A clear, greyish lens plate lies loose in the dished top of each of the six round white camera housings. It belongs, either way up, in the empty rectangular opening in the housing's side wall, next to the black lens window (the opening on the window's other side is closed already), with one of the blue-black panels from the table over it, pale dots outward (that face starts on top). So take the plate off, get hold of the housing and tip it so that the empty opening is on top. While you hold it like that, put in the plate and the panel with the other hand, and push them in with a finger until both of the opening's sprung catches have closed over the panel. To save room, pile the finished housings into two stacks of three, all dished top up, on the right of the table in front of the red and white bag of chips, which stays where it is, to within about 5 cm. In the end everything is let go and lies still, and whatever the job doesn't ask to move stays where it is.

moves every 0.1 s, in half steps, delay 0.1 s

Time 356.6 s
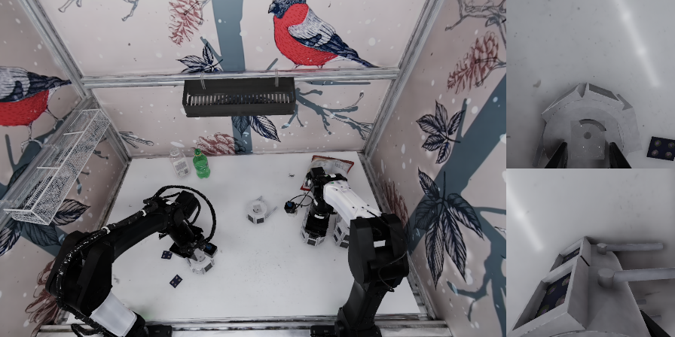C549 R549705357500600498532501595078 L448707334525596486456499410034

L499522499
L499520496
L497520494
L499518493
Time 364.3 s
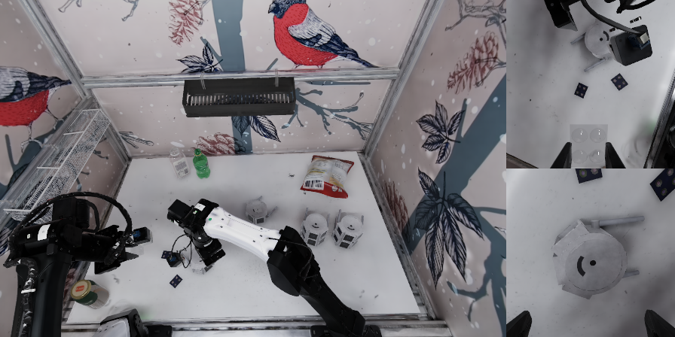C549 R454699334487599507438486577094 L414664320531590530528522406027

R476518499504490501500
R473516502504490501500
R476516502504492501500
R473516502504492501500
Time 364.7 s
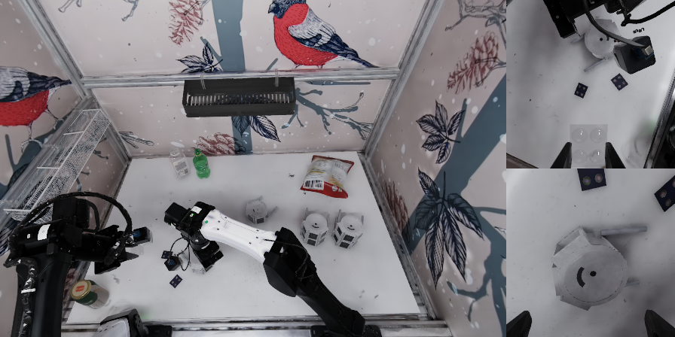C549 R452700333487599506435487574094 L414664320531590530528522406027

R477514500504492501500
R482510502504494501500
R486506503
R487506504
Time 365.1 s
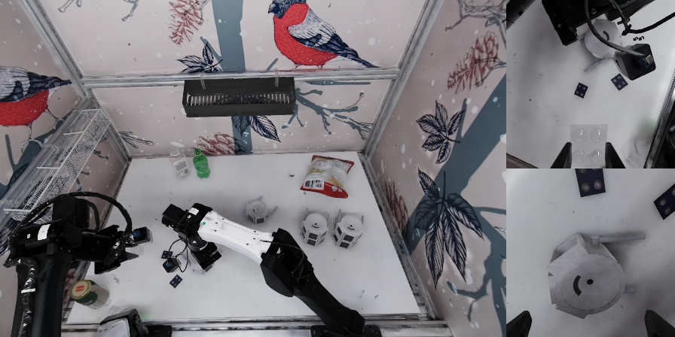C549 R450702332487599506433486573094 L414664320531590530528522406027

R489508503
R489508503
R492508503
R494504503
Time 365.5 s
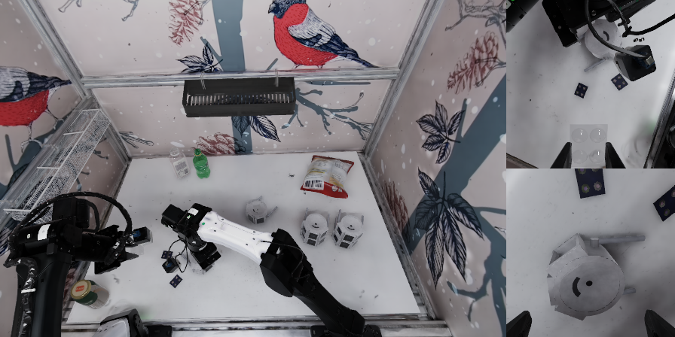C549 R449702332487599506432486572094 L414664320531590530528522406027

R497502503
R497500503
hold
hold
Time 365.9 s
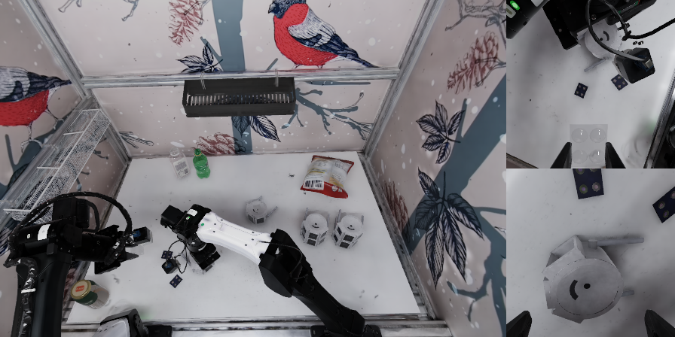C549 R449702333487599507432485572094 L414664320531590530528522406027

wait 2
R496524501497502497500
R492544503496504496500
R490546501497504494500
R496546499496502493500
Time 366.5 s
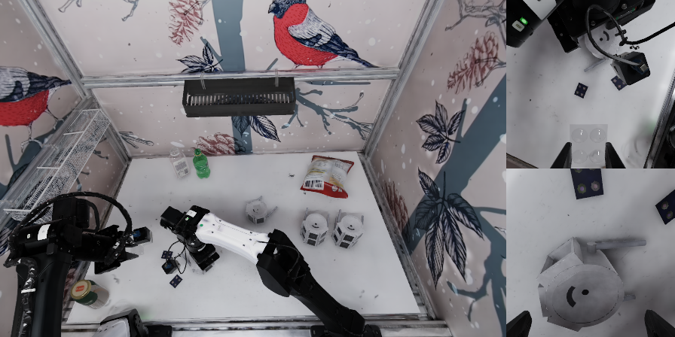C549 R448706333488599507432487572094 L414664320531590530528522406027

R499534499497502494500
R500524500496504496500
R500516500
R501514501494504492500
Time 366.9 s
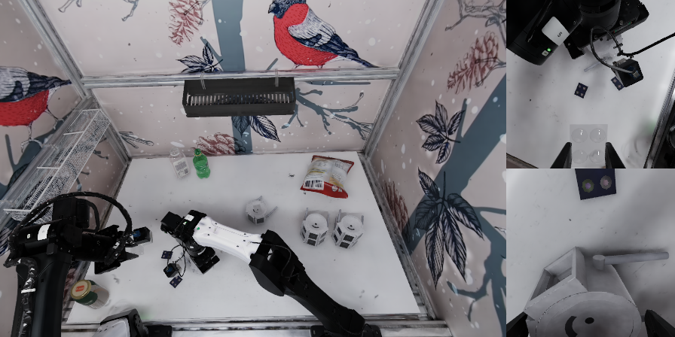C549 R448712333491599505431490572094 L414664320531590530528522406027

R503516500493504487500
R507518499490504482500
R520522491487504476500
R524516487487504479500
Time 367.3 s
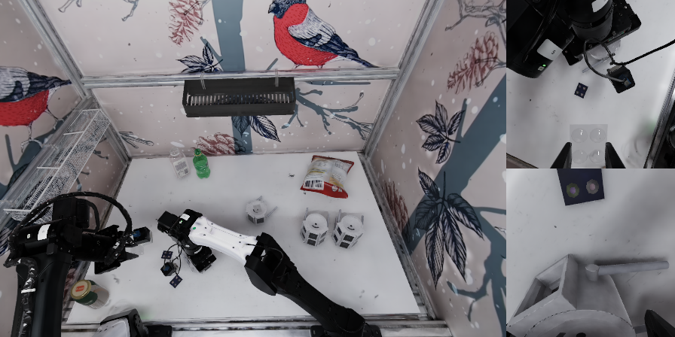C549 R445715334494600504431493572094 L414664320531590530528522406027

R527514487491504483500
R528512486493504487500
R521506490494504492500
R517502491496504493500
